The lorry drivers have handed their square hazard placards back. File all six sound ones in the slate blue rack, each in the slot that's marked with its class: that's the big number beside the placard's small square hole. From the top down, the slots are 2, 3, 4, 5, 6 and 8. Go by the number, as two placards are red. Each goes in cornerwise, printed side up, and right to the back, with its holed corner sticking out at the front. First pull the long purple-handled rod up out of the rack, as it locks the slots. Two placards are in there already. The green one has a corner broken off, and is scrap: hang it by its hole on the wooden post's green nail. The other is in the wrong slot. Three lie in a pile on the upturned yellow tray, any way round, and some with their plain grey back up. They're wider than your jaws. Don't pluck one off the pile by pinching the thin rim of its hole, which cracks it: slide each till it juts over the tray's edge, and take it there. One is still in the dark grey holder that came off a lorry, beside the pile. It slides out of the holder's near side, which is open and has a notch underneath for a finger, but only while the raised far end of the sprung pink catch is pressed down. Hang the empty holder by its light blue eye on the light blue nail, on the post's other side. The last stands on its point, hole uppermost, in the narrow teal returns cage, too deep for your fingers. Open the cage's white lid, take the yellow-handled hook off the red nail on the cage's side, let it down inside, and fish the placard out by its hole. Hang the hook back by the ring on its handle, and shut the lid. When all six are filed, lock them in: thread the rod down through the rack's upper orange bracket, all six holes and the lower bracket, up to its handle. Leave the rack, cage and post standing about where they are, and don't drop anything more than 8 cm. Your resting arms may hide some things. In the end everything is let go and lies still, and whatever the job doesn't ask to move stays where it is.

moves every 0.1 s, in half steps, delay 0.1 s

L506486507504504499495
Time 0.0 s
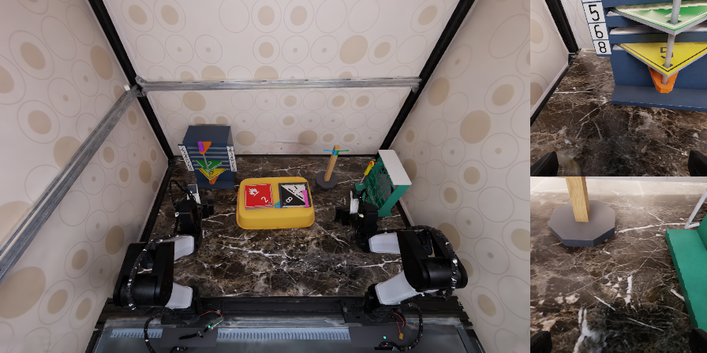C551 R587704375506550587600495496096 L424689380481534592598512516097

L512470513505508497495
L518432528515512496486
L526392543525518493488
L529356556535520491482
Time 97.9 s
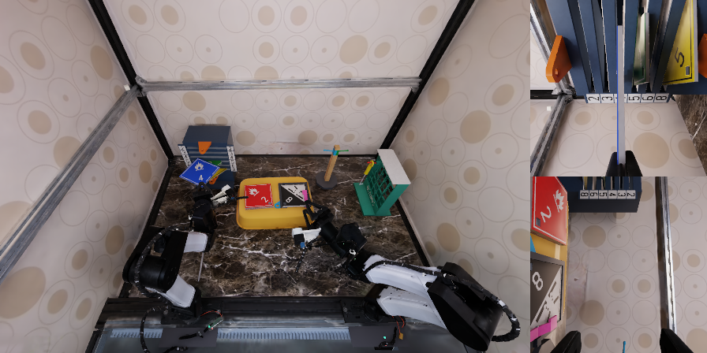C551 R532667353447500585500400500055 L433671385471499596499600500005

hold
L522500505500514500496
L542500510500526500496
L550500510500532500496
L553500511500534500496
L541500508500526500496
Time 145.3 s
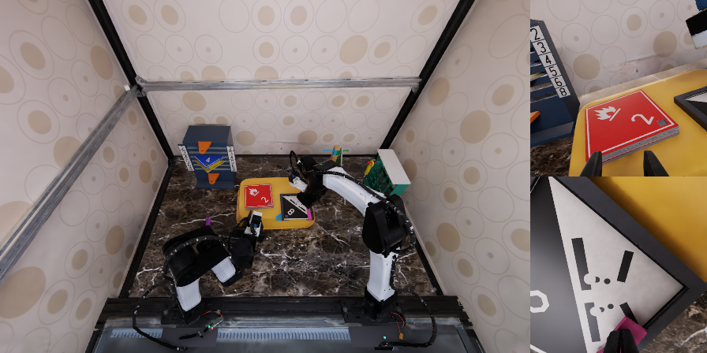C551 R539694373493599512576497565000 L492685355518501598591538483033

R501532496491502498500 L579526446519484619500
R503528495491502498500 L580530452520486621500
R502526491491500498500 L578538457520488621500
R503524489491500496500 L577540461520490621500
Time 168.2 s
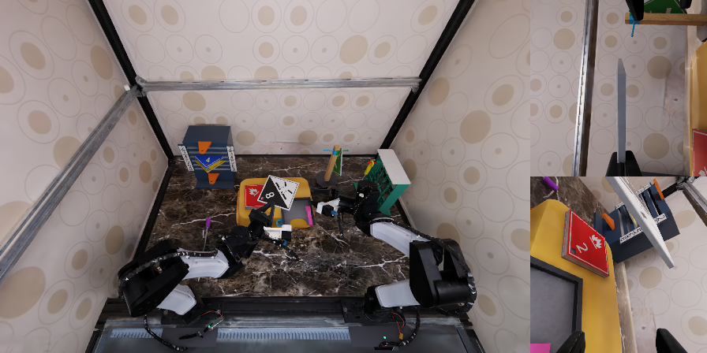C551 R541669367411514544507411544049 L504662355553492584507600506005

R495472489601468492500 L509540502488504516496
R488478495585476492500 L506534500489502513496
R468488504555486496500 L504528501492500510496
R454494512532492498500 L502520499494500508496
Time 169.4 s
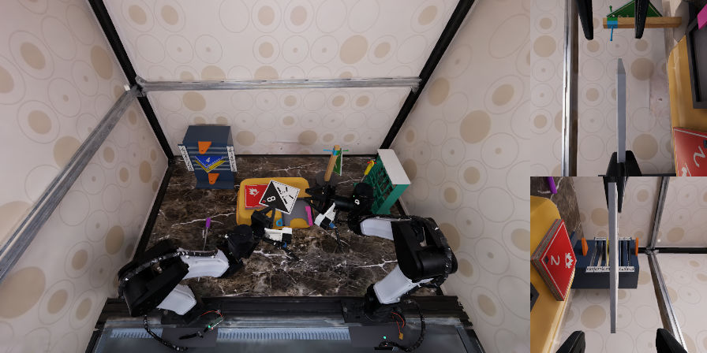C551 R534667366405500530500400500049 L505668355555501584499600500005

R502498508
L500496500
hold
hold
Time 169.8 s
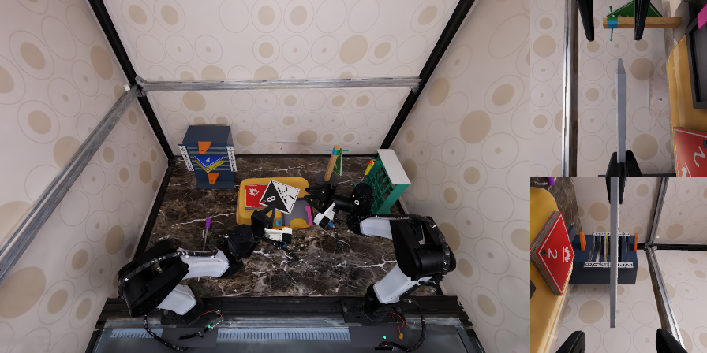C551 R534667367405499532500400498049 L505668355555501584499600500005

hold
hold
hold
hold
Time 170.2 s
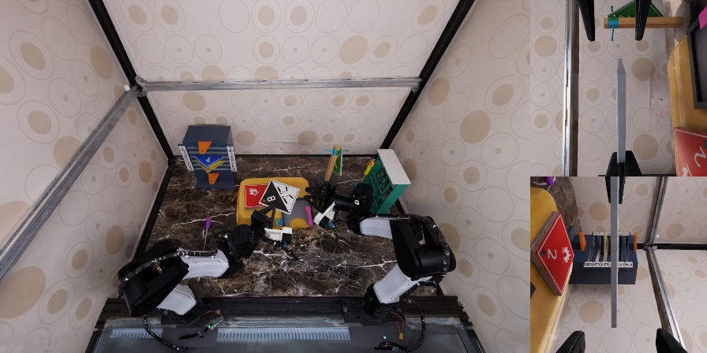C551 R534667367405499532501400499049 L505667355555500584499600500005

hold
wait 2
R475502509
R428502525
R407504531498500501500
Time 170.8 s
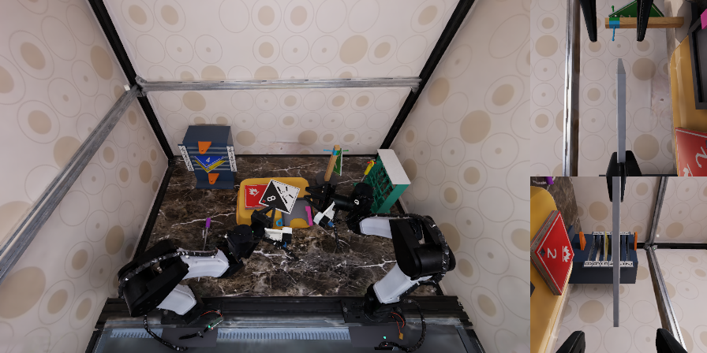C551 R531667369405499532501400499049 L505667355555500584500600501005

R427506521
R473506513496506499500
R503504510496508499500
R504502507498506499500
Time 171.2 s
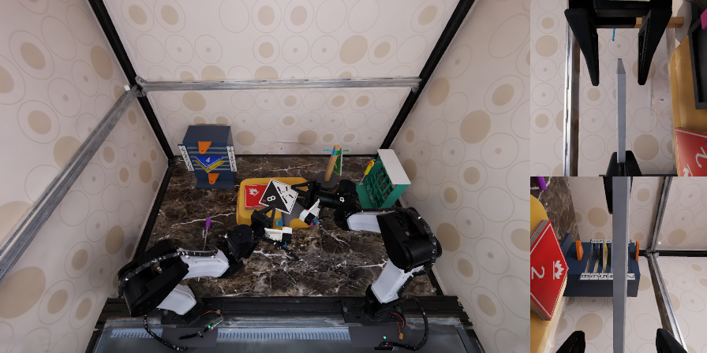C551 R521667371405499530501400499049 L505667355555500584500600501005

R503502503
R503502503
hold
hold
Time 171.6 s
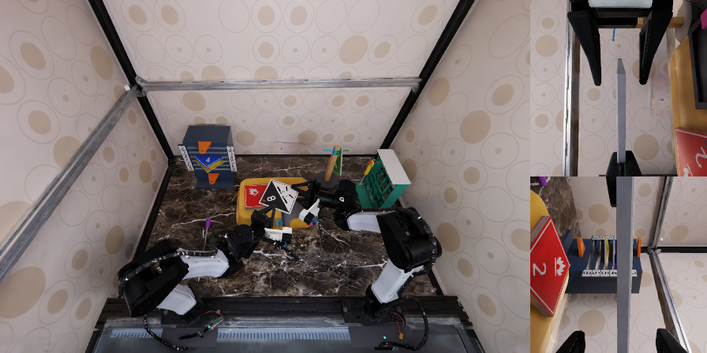C551 R522668371405500532500400500049 L505667355555500584500600501005

hold
R501496498
R501496498
R501496498
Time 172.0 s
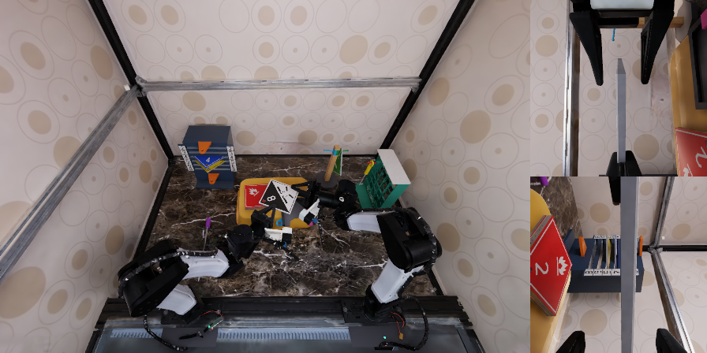C551 R522668372405500532500400501049 L505667355555500584500600501005

R501496498
R501496498
R499496496501498502460
R499496496501498502460
R499498498500498500470
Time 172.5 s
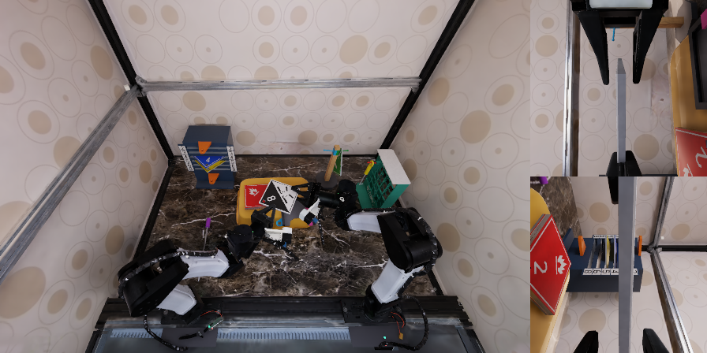C551 R522668372405500532500400500010 L505667355555500584500600501005

R499498498500498500490
hold
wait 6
L500500500500500500526
L500500500500500500526
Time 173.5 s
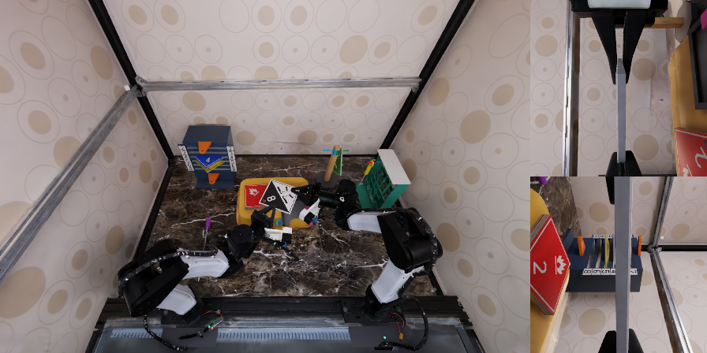C551 R522668372405500532500400500005 L505667355555500584500600500011

L500500500500500500518
hold
hold
hold
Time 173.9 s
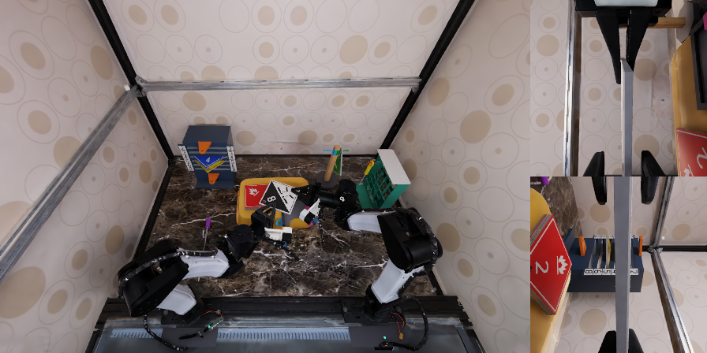C551 R522668372405500532500400501005 L505667355555499584500600501029

L497504488499512502505
L496506476499526504505
L482506463501548504512
L469516452500564506510
L466526466499580511505
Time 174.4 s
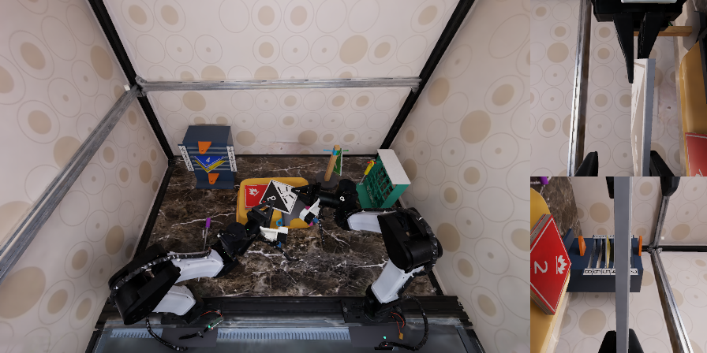C551 R522668372405500532500400500005 L500663354565495576503600504043

L472528474499594511500
L481532491497590511500
L493526498496586509500
L519512495497564505491
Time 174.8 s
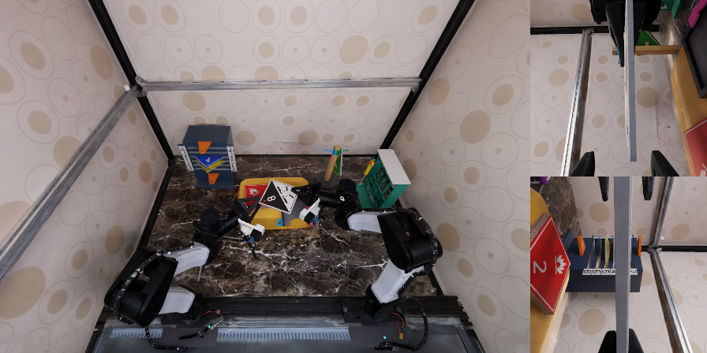C551 R522667372405500532500400500005 L490666360585499553500600502043

L533508493499544502491
L544512488497526503486
L548518494494516502491
L535520493492510502495
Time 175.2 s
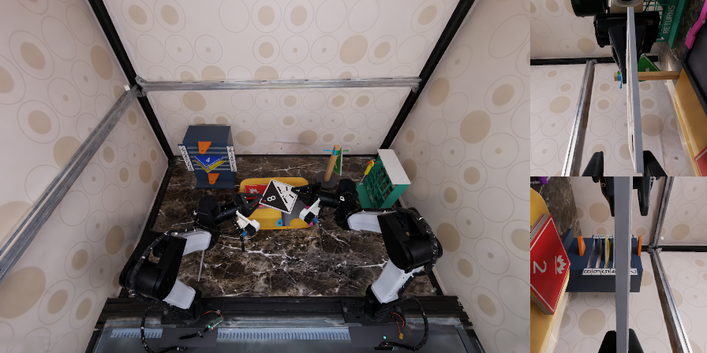C551 R522667372405500532500400500005 L496665361592498538501600504026

L520518497492506502500
L506516498495502503500
L504516499494502502500
L504518499492502502474
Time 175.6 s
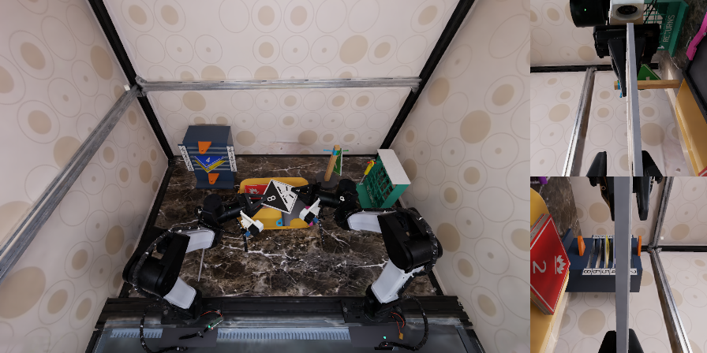C551 R522667372405500532500400500005 L498664361593497537501600504026

L504518499492502502474
R499508498 L503510497496502501492
R499510498 L503508497
R500510500 L503506497
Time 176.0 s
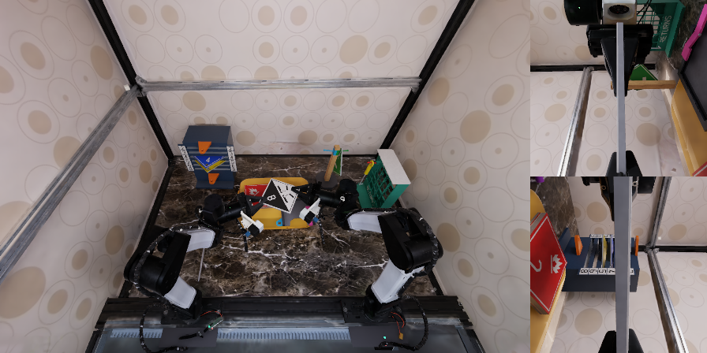C551 R522666372405499532501400499005 L498666361593499537500600502005

R500510500 L503506497
R500508500 L501506498
R499508498 L501506498
R500508500 L501506498
R500506500 L501504496
R500506500 L501504496
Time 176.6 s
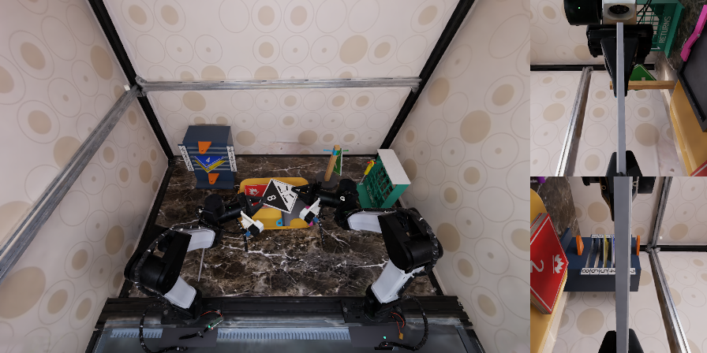C551 R522667372405500532500400500005 L498667361593499536500600501005

R500506500 L501504496
R500504500 L501504498
R502504499 L501504498
R500504500 L501502498
R500504500 L501502498
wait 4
R500502500500500500526
R500502500500500500526
R500500500501500502518
L493496506
L491496506
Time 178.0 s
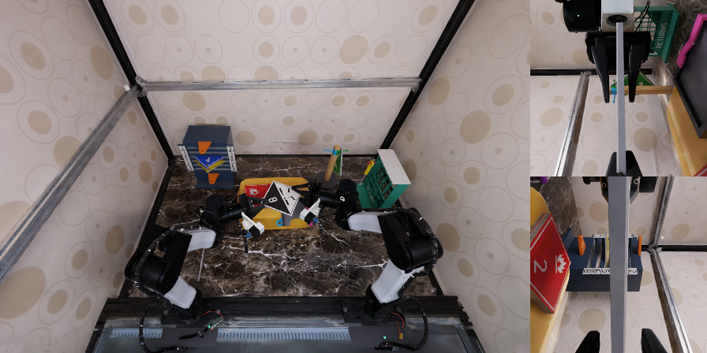C551 R522668372405500532500400501029 L499667360594500534500600501005

R500494500 L491496506
R515492494 L495496505
R529494486 L497496503
R553494480500504500500 L497496503
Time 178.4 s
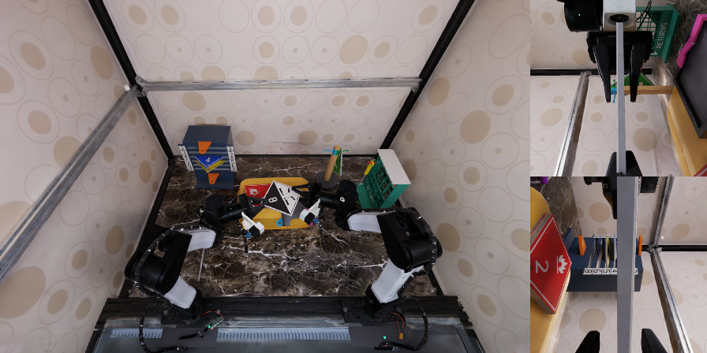C551 R523669371405500532500400501029 L499667360594500534500600501005

R573486479502512501500 L497496503
R558478468506530500506 L473502507502486499496
R531482459506548500506 L451508511502476499496
R503492456508556500500 L408520514502460501496
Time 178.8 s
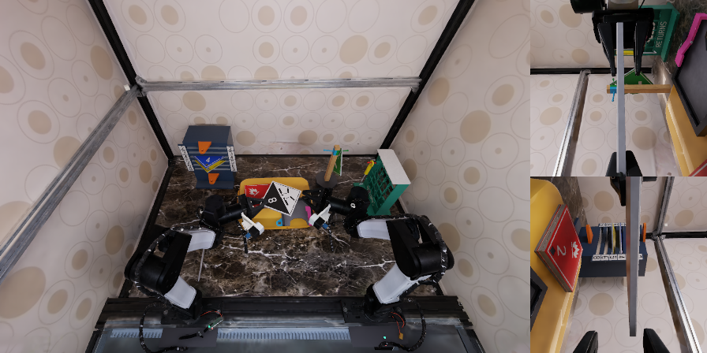C551 R533671365410502543500400505034 L496669360593501538499600499005

R495498466509562502500 L380520517504450501496
R499508482509566502500 L362522518505442503496
R505510488509570504500 L360524518507440502496
R510506489510572506500 L362524518507442504496
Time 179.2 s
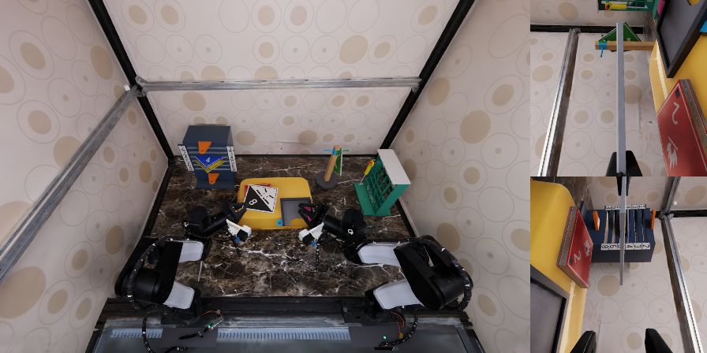C551 R527678355422506562497400506034 L475676362578504563498600496005

R514498490512574507500 L362526518507442504496
R518500491511574510500 L360522516510442506496
R520506491509576510500 L361520516510442508496
R524514488505576511500 L365526515506444507496
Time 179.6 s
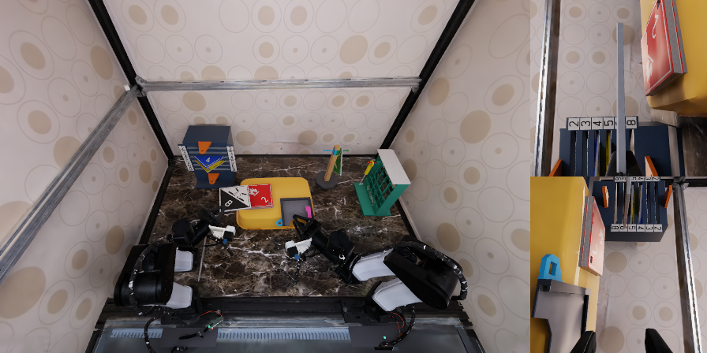C551 R522684348440508580495400506034 L451682364553506585498600494005

R525512483506576513500 L369528514504446507496
R528514482506576515500 L399522510503460505496
R524514481507578517500 L429516506503472505496
R520516482507576517500 L466502505505486505496
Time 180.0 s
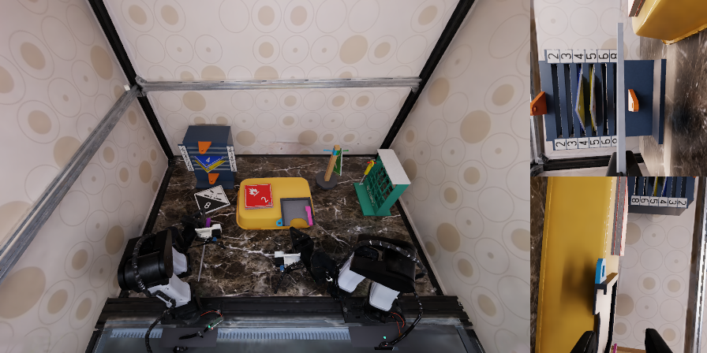C551 R520694341465510593491401507034 L433689366530509595499600490005

R519522478507572517500 L484494502505494505496
R514514507506554515500 L494492502505498505496
R509508533503534512500 L496494501505498505496
R507496544503522510500 L496494501505498505496
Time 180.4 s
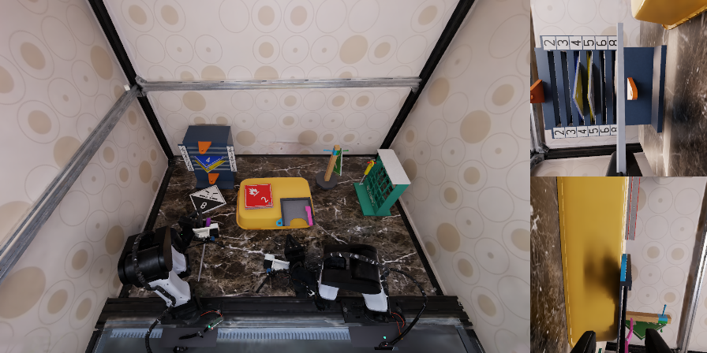C551 R519699339487507599495400507034 L432689366528508596499600492005

R507492542503514510500 L496496501
R502496522502508506500
R499498511
R495494505
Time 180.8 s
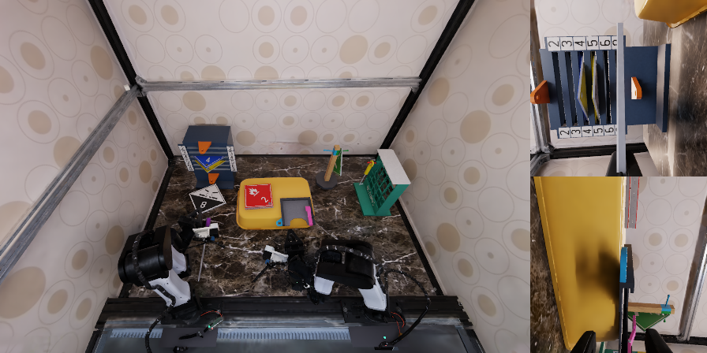C551 R520699343493507600497400506034 L432688366528507596497600494005

R493492506
R493492506
R495494505
R499498504
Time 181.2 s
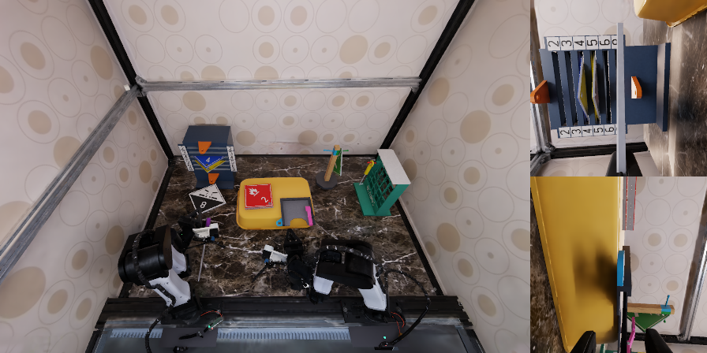C551 R519698344493506600499400506034 L432688366527507596497600494005

hold
hold
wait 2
L503500510500502500496
L503500520500504500496
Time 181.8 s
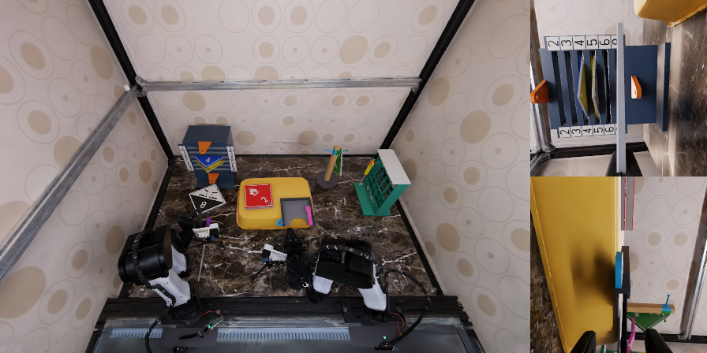C551 R519698344493506600499400506034 L431688366527507596497600493005

L505500542502508499496
L507496564506510498496
L510496576506512498496
L516492576508514498496
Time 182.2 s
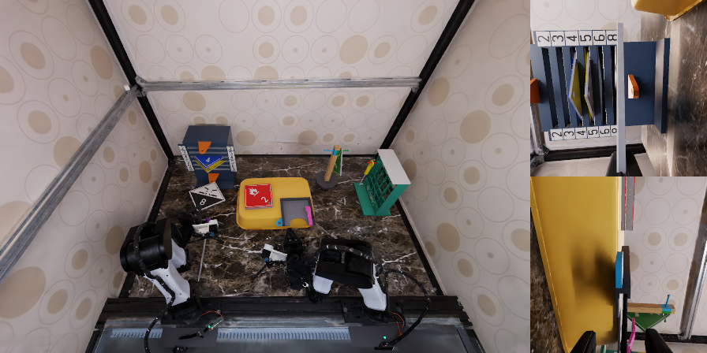C551 R519698344493506600499400506034 L430691374529508596497600493005

L518488570508512498496
L517492564507512496496
L518496551505510495496
L516498543503508495496
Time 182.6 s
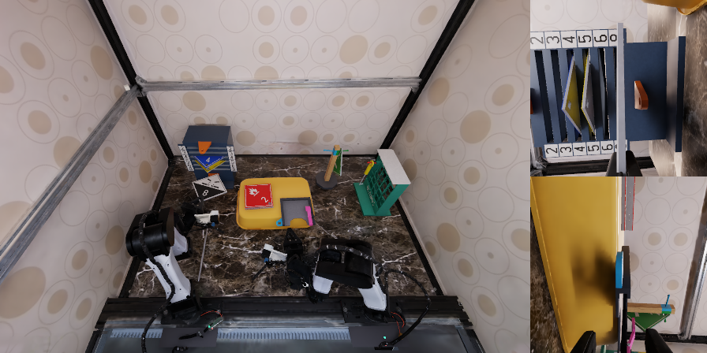C551 R519698344493506600499400506034 L431691384532505595497600496005

L515492527503506495496
L515490517503506495496
L513492509501504496496
L510494508
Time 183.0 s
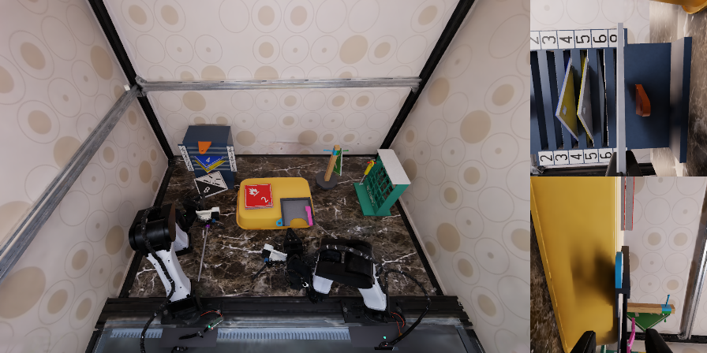C551 R519698344493506600500400506034 L431691387533504594497600497005

L510492508
L510492508
L508494508
L505496505
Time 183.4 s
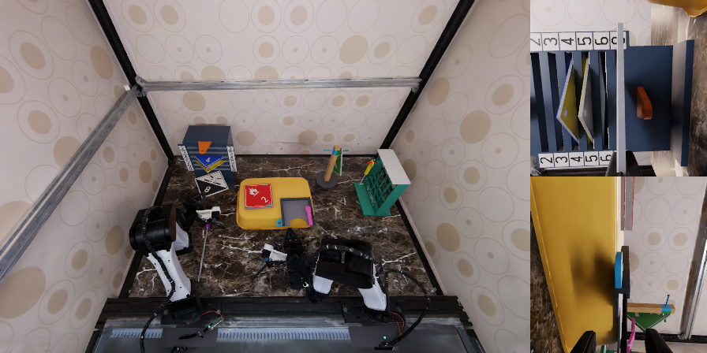C551 R519698344493506600500400506034 L432690388534503594498600498005

hold
hold
hold
hold
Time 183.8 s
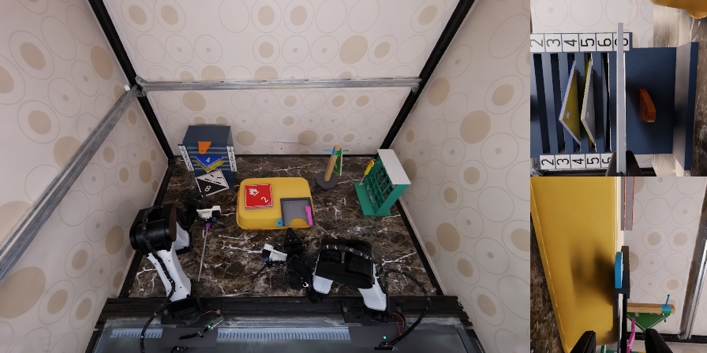C551 R519698344493506600500400506034 L432690388534503594499600498005

L486504504500492500496
L473504509500482500496
L463504510500476500496
L457500511501472502496
L459496511502474501496
L461496508502474501496
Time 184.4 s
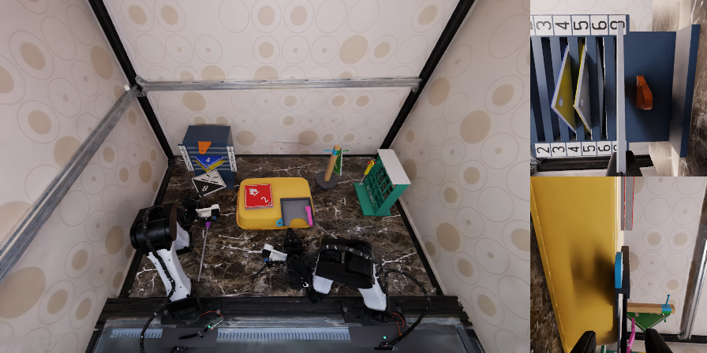C551 R519698344493506600500400506034 L428691389525504597499600497005

L470496506502482501496
L480496503502488501496
L488498501502492501496
L490496501502494501496
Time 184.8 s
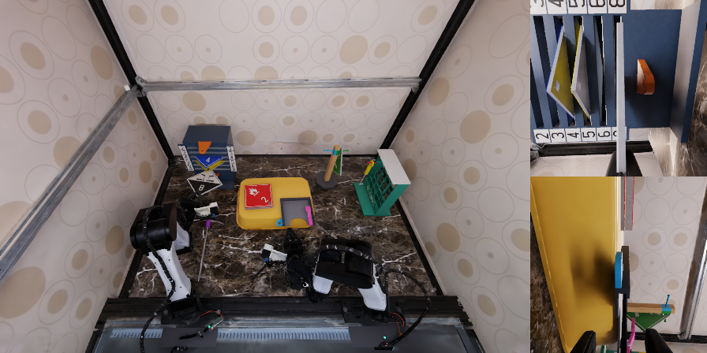C551 R519698344493506600500400506034 L425691390519504598499600497005

L492496502
L494496502
L496496501
L498496501
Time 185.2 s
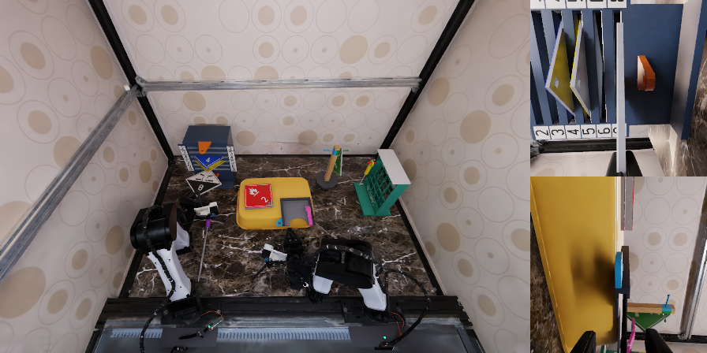C551 R519698344493506600500400506034 L425691390517503599499600497005

hold
hold
hold
hold
